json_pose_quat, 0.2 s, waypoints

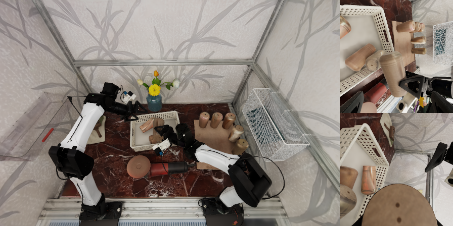R 333 10 214, 55 79 -27, 12 24 96, 60. L 389 100 303, 14 -78 -61, -16 -63 76, 95. Camera -91 -45 878, 64 -1 -76, -4 -100 -1
{"right": {"position": [0.333, 0.010, 0.214], "rotation": [0.193, 0.223, 0.765, 0.573], "gripper": 0.060}, "left": {"position": [0.389, 0.100, 0.303], "rotation": [0.428, 0.897, -0.043, 0.099], "gripper": 0.095}}

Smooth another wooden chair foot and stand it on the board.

{"right": {"position": [0.329, 0.012, 0.256], "rotation": [0.221, 0.187, 0.733, 0.615], "gripper": 0.020}, "left": {"position": [0.382, 0.084, 0.297], "rotation": [0.438, 0.898, -0.006, 0.038]}}
